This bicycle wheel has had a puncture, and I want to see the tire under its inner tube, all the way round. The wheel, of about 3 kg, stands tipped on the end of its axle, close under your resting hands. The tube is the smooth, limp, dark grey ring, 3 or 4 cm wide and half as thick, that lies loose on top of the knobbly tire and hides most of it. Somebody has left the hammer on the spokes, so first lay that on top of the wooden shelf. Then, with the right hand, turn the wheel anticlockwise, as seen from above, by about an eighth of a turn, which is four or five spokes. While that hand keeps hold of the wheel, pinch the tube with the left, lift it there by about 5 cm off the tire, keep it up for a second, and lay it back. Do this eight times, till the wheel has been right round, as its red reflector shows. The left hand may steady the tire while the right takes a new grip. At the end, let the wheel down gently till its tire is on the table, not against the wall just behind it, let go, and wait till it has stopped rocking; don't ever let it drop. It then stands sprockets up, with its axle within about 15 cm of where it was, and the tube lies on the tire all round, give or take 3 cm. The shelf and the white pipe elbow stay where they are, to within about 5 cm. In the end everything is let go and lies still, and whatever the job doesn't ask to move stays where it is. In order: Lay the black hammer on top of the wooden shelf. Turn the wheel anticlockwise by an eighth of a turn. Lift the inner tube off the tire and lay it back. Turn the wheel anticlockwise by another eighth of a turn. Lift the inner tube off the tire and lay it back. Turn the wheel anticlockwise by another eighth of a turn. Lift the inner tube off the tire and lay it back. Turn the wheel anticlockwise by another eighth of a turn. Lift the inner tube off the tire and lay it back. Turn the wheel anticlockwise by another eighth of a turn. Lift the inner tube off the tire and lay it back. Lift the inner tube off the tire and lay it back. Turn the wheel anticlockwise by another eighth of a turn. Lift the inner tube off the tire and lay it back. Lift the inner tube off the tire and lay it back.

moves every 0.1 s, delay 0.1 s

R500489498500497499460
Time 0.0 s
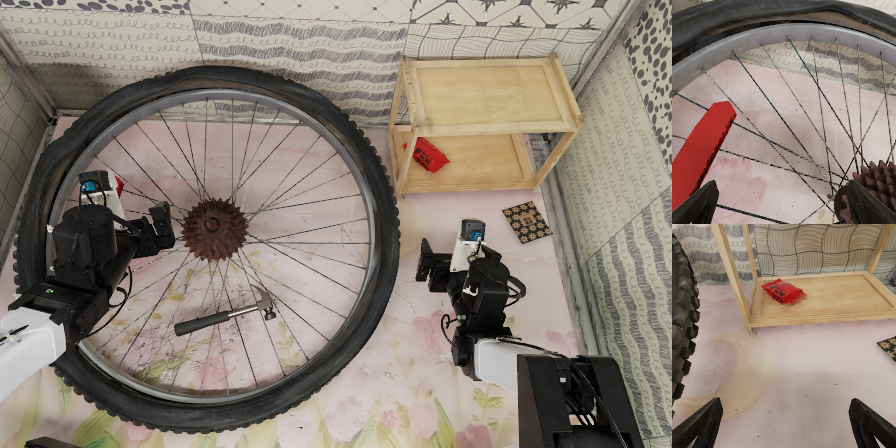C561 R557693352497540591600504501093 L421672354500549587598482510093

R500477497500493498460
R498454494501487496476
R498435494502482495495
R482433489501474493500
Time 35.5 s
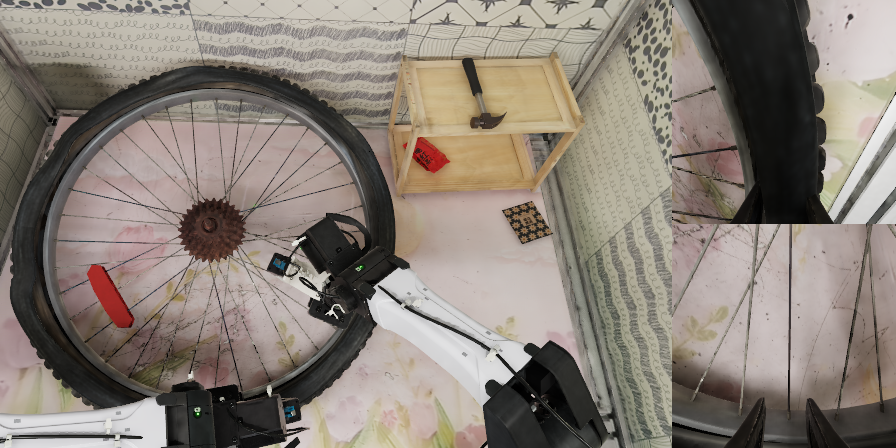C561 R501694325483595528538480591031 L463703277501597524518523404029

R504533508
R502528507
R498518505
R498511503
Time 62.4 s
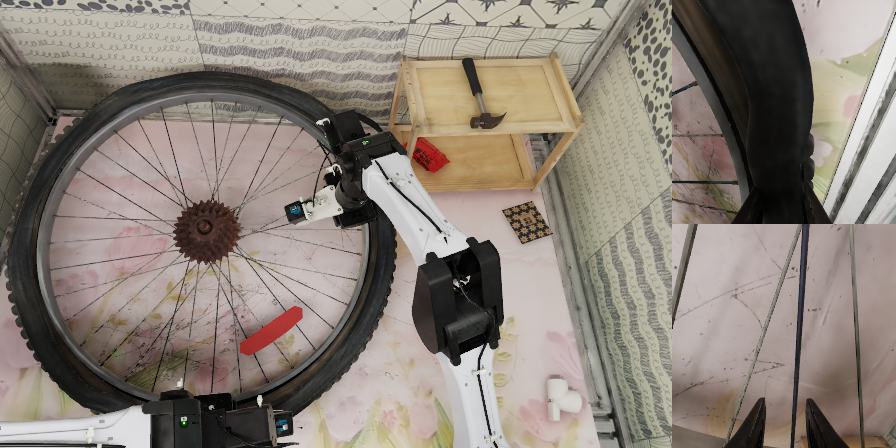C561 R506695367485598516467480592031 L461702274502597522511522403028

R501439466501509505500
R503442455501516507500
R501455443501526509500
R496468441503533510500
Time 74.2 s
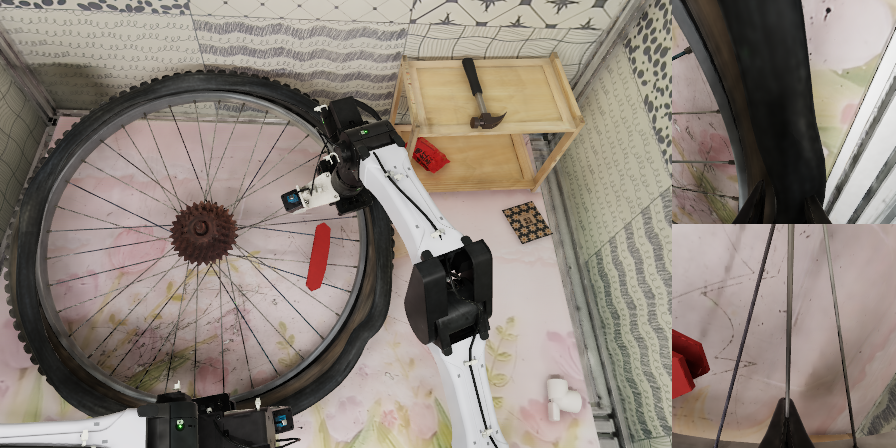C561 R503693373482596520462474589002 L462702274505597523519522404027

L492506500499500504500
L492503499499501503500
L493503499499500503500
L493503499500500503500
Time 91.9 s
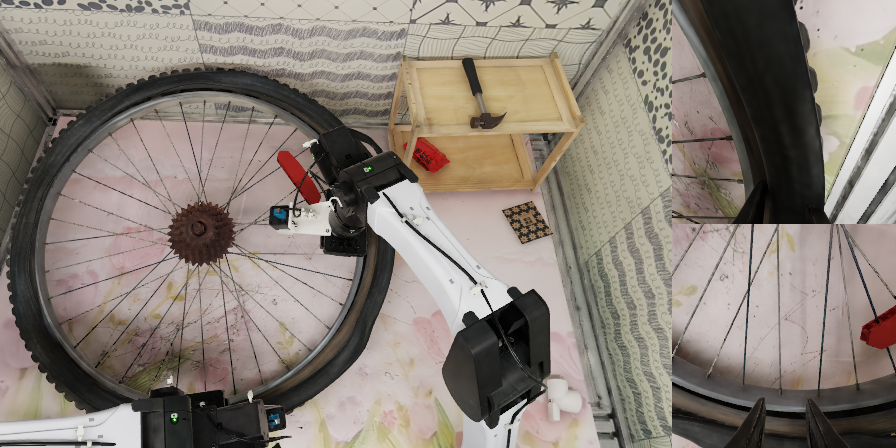C561 R502678342483597518507483598031 L458703275502597522515522404027

R478520448503549511500
R480523458503547510500
R487521476504539509500
R494518487505531507500
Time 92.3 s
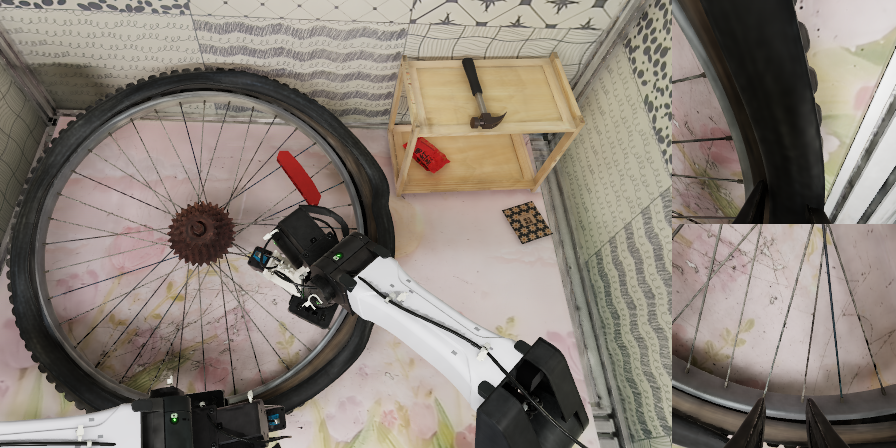C561 R493686320485596522545487588031 L458703275502597522515522404027

R500508498506521505500
R502500504506514504500
R502494505506508503500
R504494503505505502500
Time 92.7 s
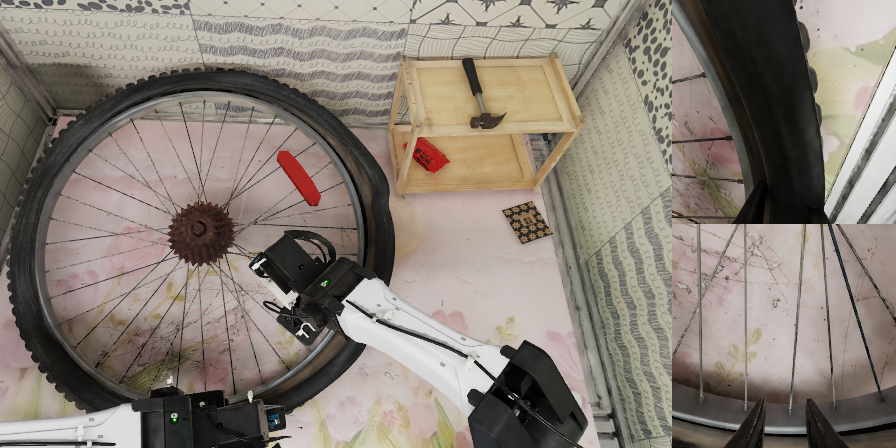C561 R492691318486596526561488578031 L458703275502597522515522404027

R505495501504504500500
R506496500504503500500
R505497500503502500500
R503499499
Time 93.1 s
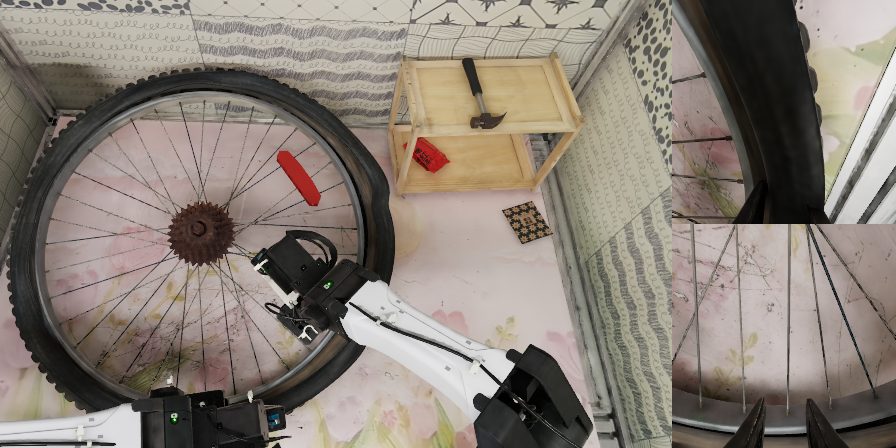C561 R492690319485595529564487576031 L458703275502597522515522404027

hold
hold
hold
hold
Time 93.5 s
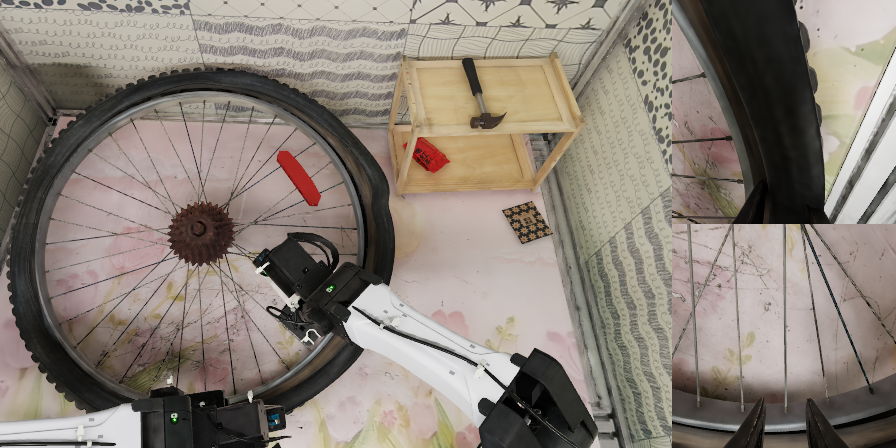C561 R493689319486594530565486575031 L458703275502597522515522404027

hold
R502511500500499499500
R504522500
R506532501
R506535504
R503530507
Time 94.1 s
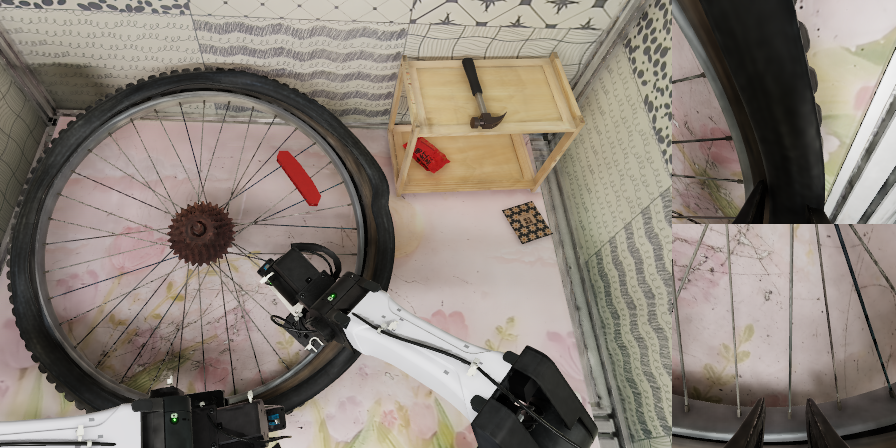C561 R495696317487595529564486575031 L458703275502597522515522404027

R500526508
R499518509
R499513507
R500509506
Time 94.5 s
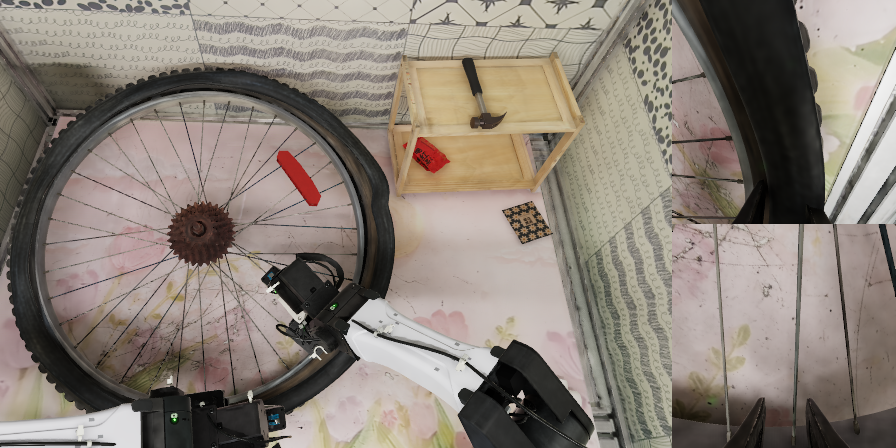C561 R495702317485594531564485575031 L458703275502597522515522404027

R501509504
R503509503
R503510502
R503508501
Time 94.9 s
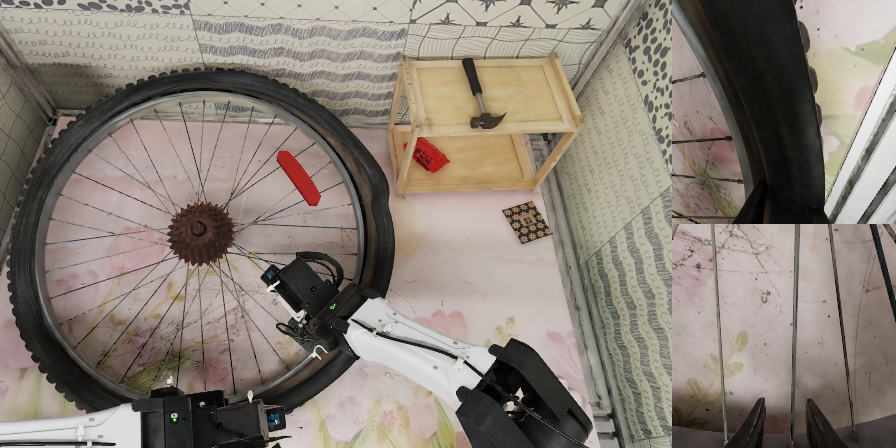C561 R494702318485594532564485575031 L458703275502597522515522404027

R501505500
hold
hold
hold
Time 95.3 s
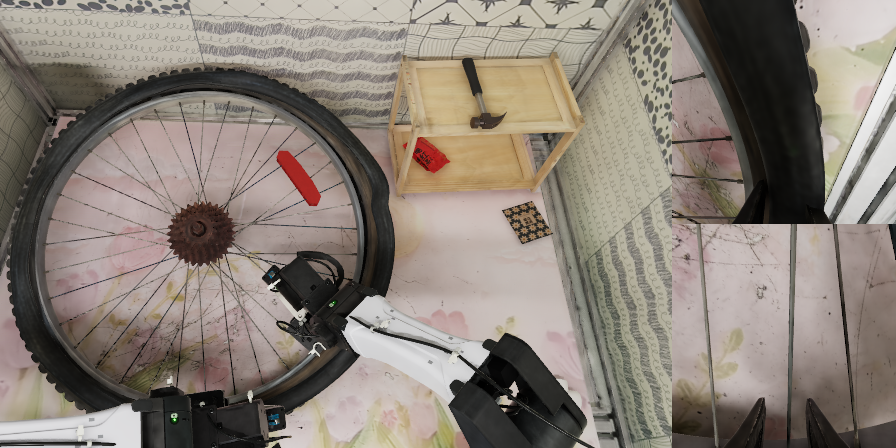C561 R495704319486594531564485576031 L458703275502597522515522404027

hold
R500500500500501500468 L500499500500500500540
R500500500500500500468 L500497499500500500540
R500500500500500500489 L502492499500499499540
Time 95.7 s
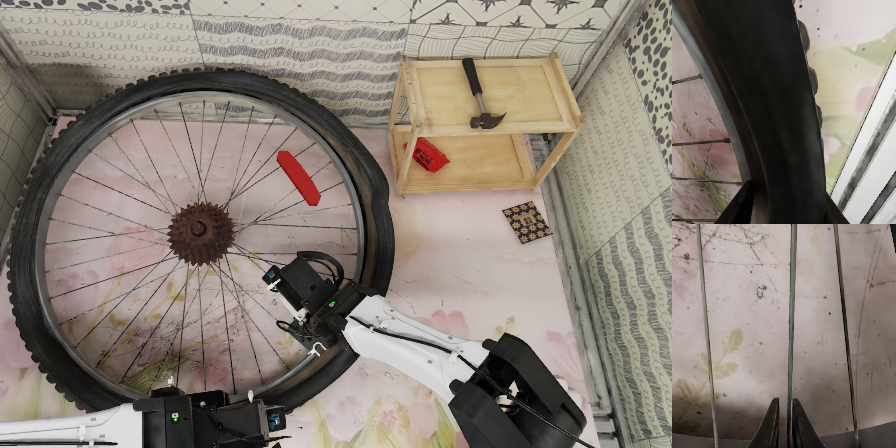C561 R495704319486594531564484576007 L458704275502597522514522403054

R499500498 L503487498500499498528
R503498506500496499500 L503487498500499498520
R507497513500492498500 L504487499501499497506
R514494527500485496498 L506487500501499497500
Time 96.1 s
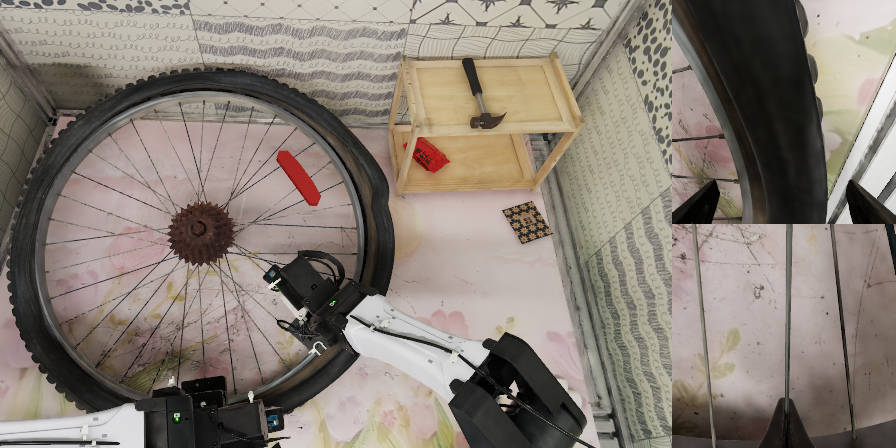C561 R496704320486594531563484576003 L457704275500598522513522403092

R518490538501479494498 L506488502501499496500
R518487548502473493498 L505488504501499496500
R517486554504470492498 L505489505501500496500
R512484558505468492498 L505489507501500496500
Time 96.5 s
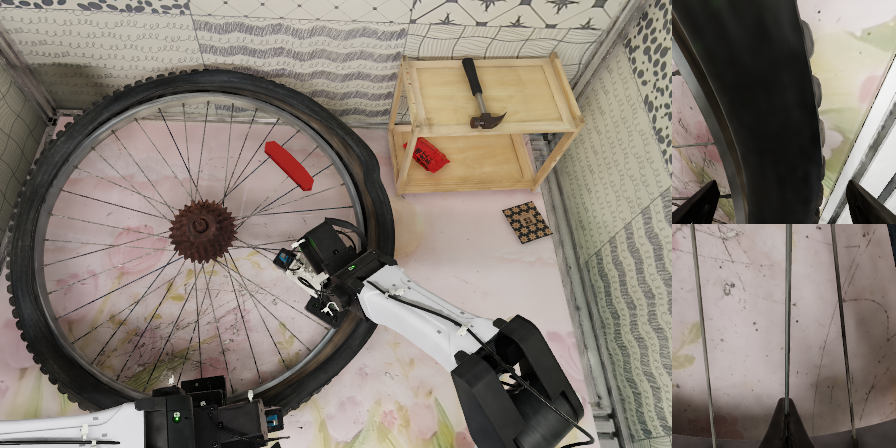C561 R501702330484595525548485587003 L456704275499598522513522403092

R508483559505468492498 L505490508501500496500
R502483558505468492498 L506490507501500496500
R498483557505469493498 L506491506501500496500
R495486549504473494498 L506491504501500496500
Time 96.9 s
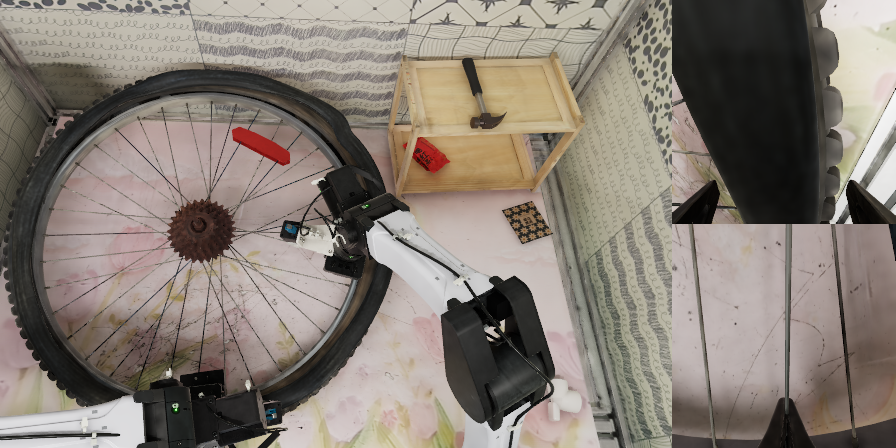C561 R505698349484596522517481597003 L456704277499598522512522403092

R493488540503477496497 L506491503501500496500
R492492526501484497498 L506491502501500496500
R493495516499489499498 L506491501501499496500
R496498505497495500498 L506491501501499496500
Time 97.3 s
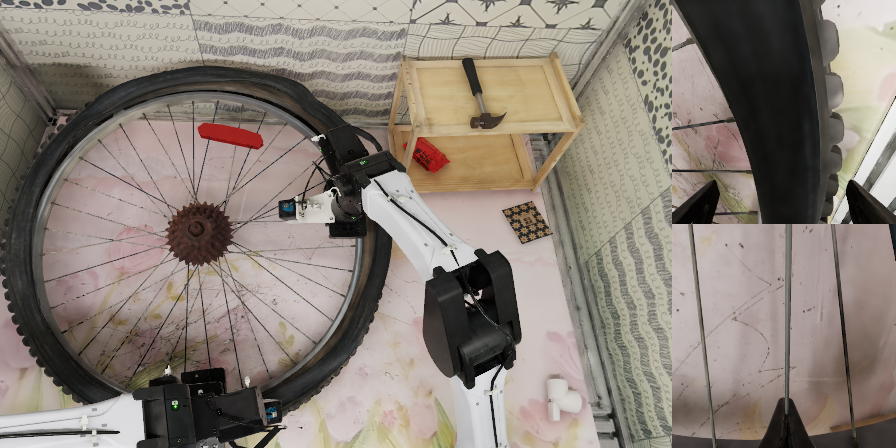C561 R504694363484596523492476597003 L456704278499598522511522403092

R497500499497498500497 L506491501501499496500
R498501496497500501498 L505491501501499496500
R497500496 L505492501501499497500
R497500496 L504494501
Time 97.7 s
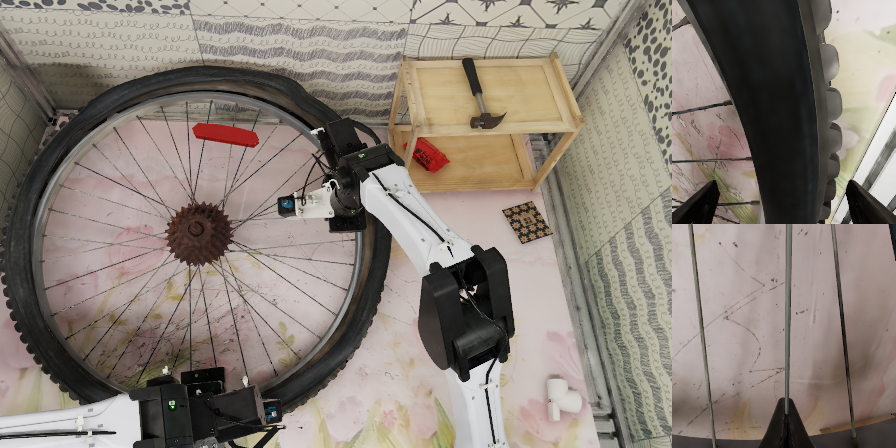C561 R504694365484596523489475596003 L456703278501597522512522403092

R497500496 L503497500
R497500497
R497500496
R498500496
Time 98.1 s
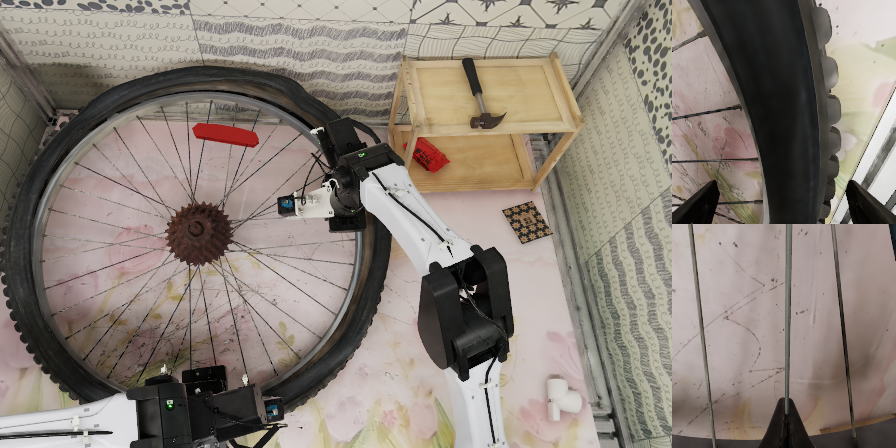C561 R504694365484596522489476596003 L457702278502597523513522403092

R498501497
R499500497
R498500497
R498500497
R499500497
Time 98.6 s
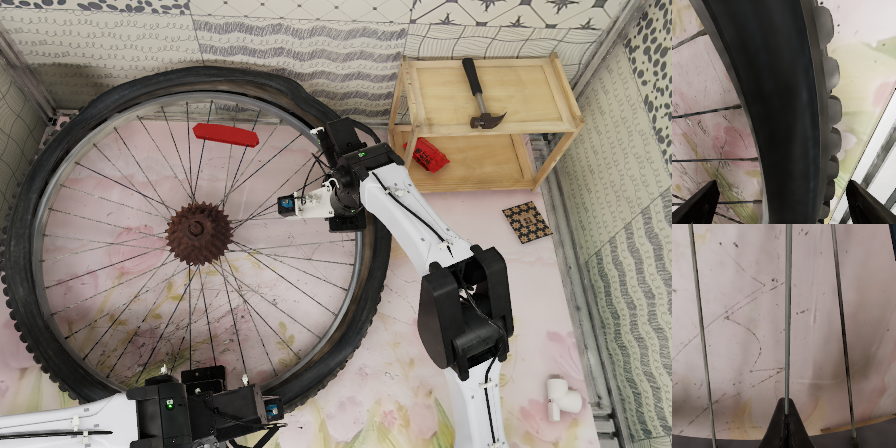C561 R504694365484596522489476597003 L457702278502597523513522403092

R499500498
hold
hold
hold
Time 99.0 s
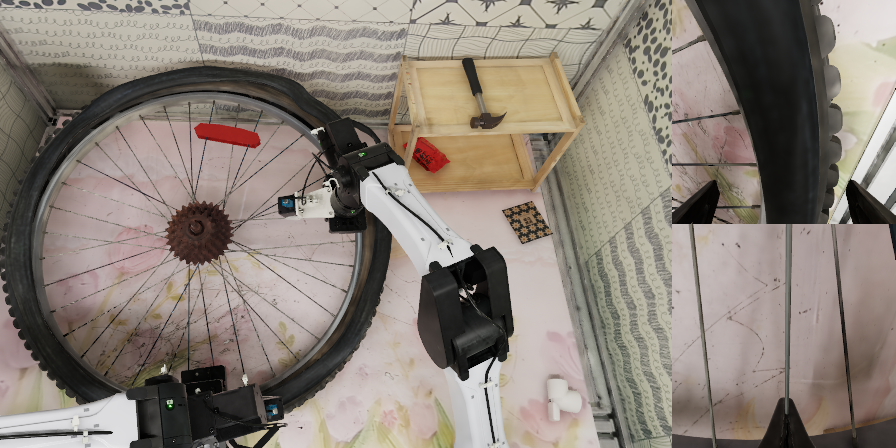C561 R504694364484596521490477597003 L457702278502597523513522403092

hold
L496499499499501501460
R500500501500500500498 L492498499497503501460
L493498499498502501460
L494497504501501500470
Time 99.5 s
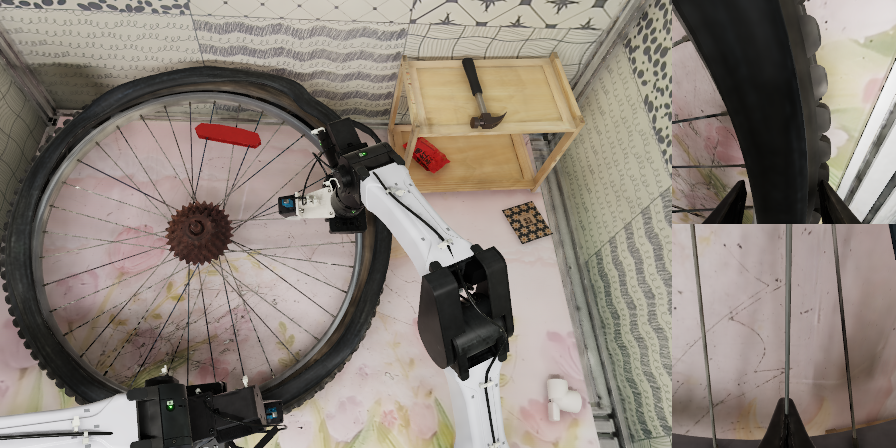C561 R504694364484597520491478597003 L457702277502598519512519403049

L495497506503500500479
R500499502 L495498505502500500493
R500499502 L494498505502500501494
R500500502 L493499504502500502495
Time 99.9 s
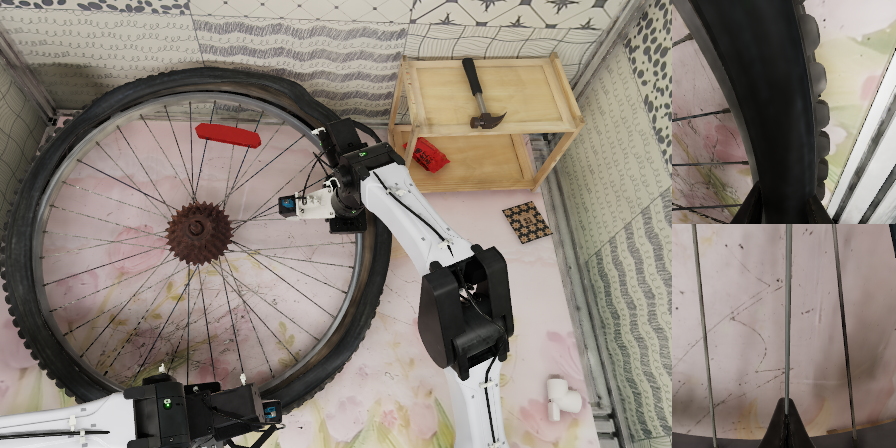C561 R504694364484597520491478597003 L456702277502598519512518402029

R500499502 L490496501502500503495
R500499502 L488493498501500504505
R501499502 L486486495501500505500
R501500502 L486479492500500505500
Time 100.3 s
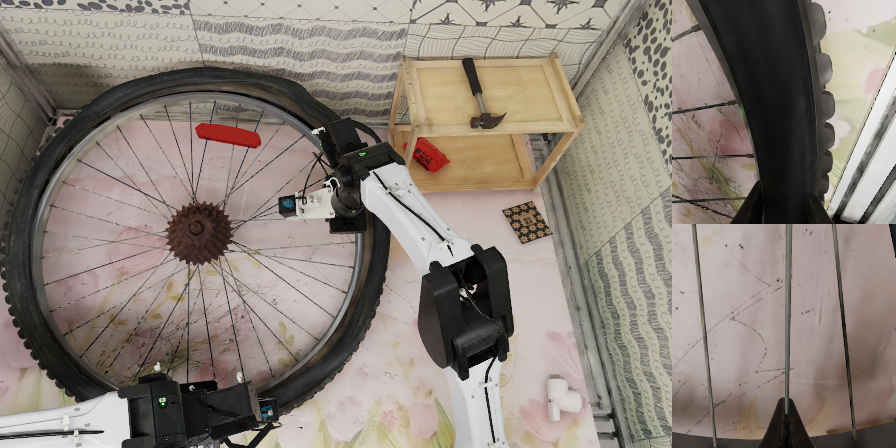C561 R504694364484597520491479597003 L455700277501598519512519403029

L489474492500499503500
L494472492501499501500
L500476495502500499500
L504480497502500497500
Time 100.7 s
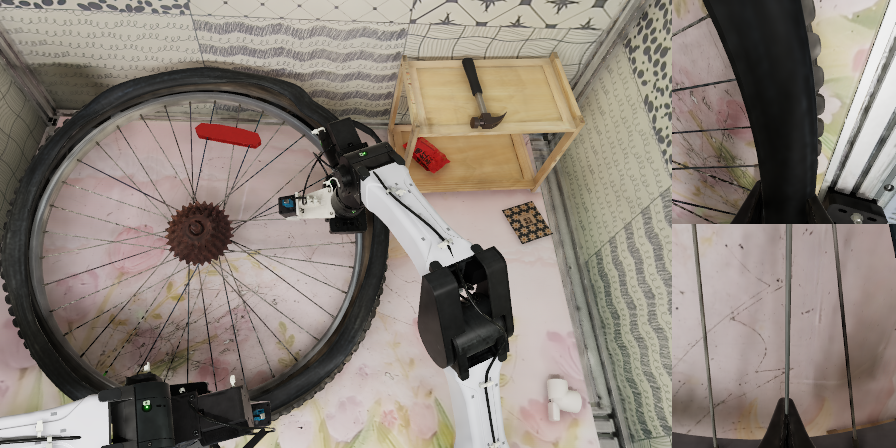C561 R504694364484597520491479597003 L453693275499598520511520403029

L505488499501500497500
L505492499501500497500
L505495499
L505496499
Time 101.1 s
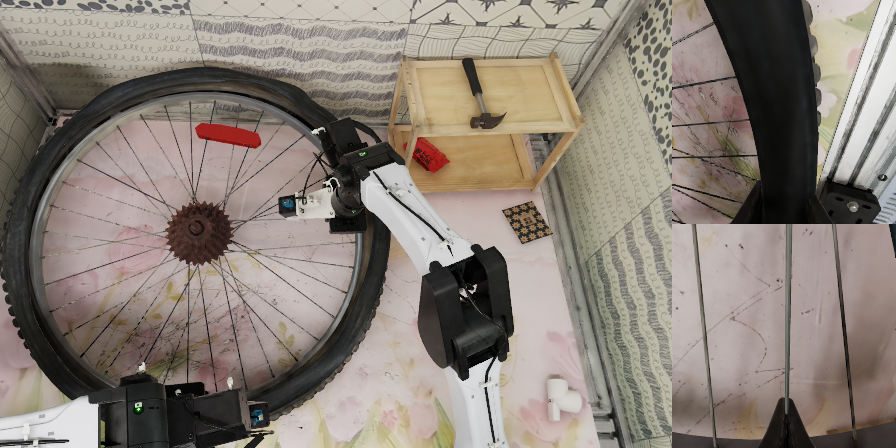C561 R504694364484597520491479597003 L453690275500598520511520403029

L505496499
L505496499
L505496500
L505497500
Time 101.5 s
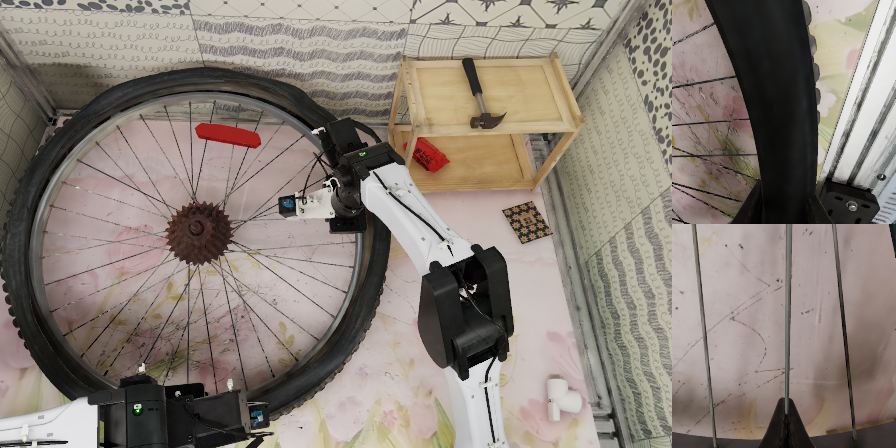C561 R504694364484597520491478597003 L453690275500598520511520403028

L504498501
L502499500
hold
hold
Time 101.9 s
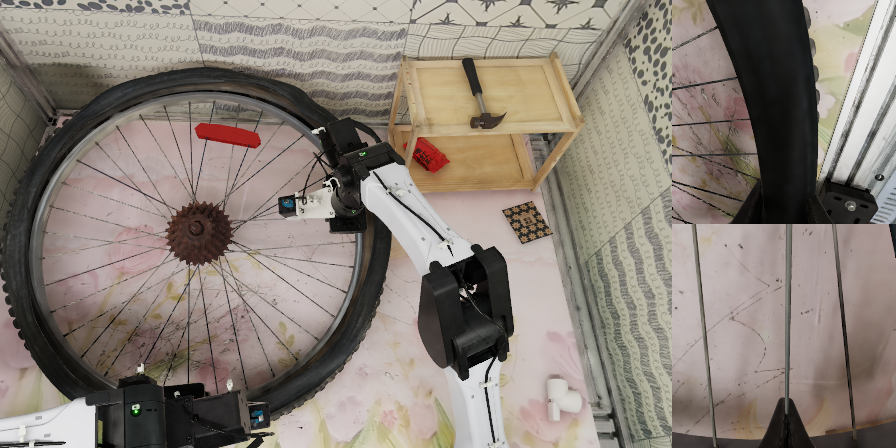C561 R504694364484597520490478597003 L453689275501598521511520403028

hold
L500506501
L500512501
L499521501
L496529502
L495529502
L495526501
